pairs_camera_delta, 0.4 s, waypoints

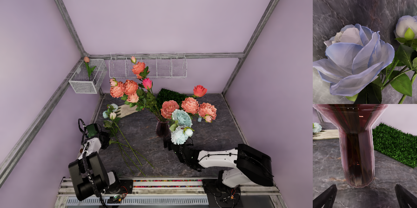R 92 198 827, -28 -45 84, 95 -25 18, 93. L -338 245 892, -2 20 98, 28 -94 20, 1. Camera 878, -1 -65 -76

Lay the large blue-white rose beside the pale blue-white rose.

R: position x=-3 y=-31 z=+3 rotation rx=+10.5 ry=-20.9 rz=-12.7 grip=+1 | L: position x=-4 y=-2 z=-7 rotation rx=-0.2 ry=-1.4 rz=+1.8 grip=+22
